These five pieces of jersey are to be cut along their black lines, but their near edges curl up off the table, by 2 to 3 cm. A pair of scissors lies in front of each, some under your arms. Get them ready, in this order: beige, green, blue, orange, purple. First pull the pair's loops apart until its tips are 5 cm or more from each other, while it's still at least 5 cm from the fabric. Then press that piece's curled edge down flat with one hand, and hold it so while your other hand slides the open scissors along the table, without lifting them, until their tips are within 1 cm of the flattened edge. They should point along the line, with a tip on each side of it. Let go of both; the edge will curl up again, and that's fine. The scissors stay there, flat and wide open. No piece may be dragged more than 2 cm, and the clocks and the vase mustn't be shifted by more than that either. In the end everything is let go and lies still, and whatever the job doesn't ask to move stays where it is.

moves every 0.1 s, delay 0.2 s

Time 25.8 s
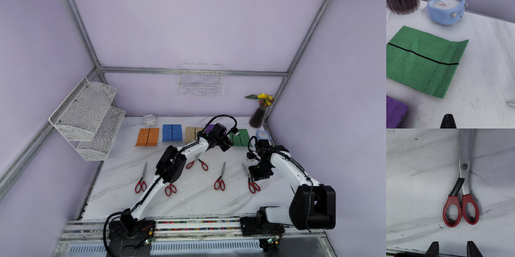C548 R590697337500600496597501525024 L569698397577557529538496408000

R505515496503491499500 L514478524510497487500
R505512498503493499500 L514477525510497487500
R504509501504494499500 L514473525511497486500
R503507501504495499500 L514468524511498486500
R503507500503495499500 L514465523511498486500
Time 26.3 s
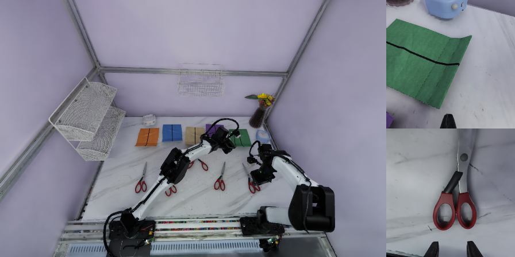C548 R593703335500600495595502532024 L573705398576558530540495408000

R503507499502496499500 L514464523512498485500
R503507499502496499500 L513466522511498486500
R503507498502496499500 L512468521511498486500
R502504498502496499500 L512466520510498487500
R502501498502497499500 L511463519510498487500
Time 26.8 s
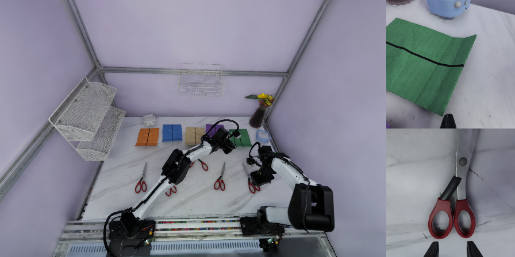C548 R593706335500600497594501534024 L574708400577556531540495409000

R501499499501497499500 L511460519511498486500
R501499498501497499500 L510460518511499487500
R501499498 L510460518511499487500
R501499498501497499500 L510461518510499487500
R501499498 L509462517510499487500
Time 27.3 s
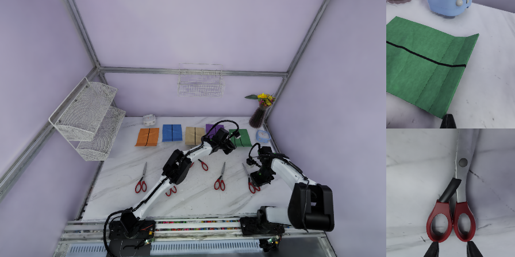C548 R594707336500600497594501535024 L574709400577556531541495409000

R501499498 L508469513509499489500
R501498499 L506478509507500492500
L504484507505500494500
L502488505503500496500
L501492504502500497500
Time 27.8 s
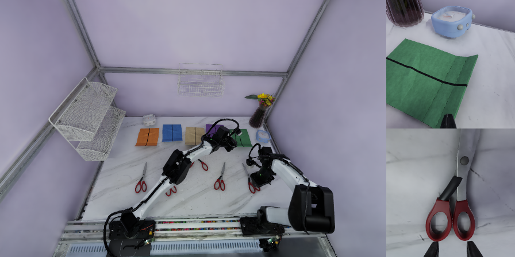C548 R594707335501600498593500537024 L577702403581548535541498409000

L499495503
L499497502
hold
hold
hold
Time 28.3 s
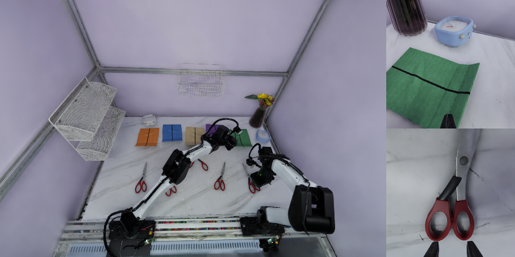C548 R594707335501600498593500538024 L577699405582544537541500409000

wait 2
R500506498
R499512498500501500500
R499512499
R500511503
R500510506
R500511506
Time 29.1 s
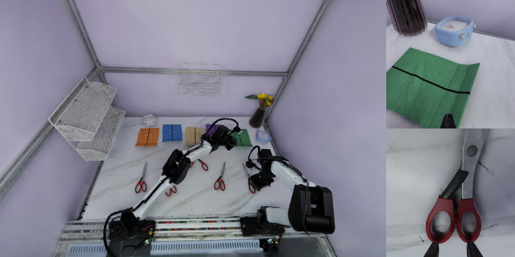C548 R594710333501600496593501538024 L577699405582544537541500409000

R500509505
R500508506
R500508506
R500510505
R500510504
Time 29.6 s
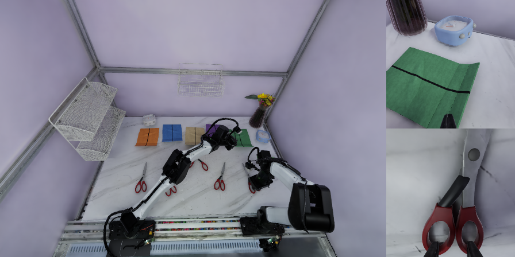C548 R594713333501600498593500538024 L577700404582544536541499409000

R500507504
R500504505
R500502505
R500502504
R500502503
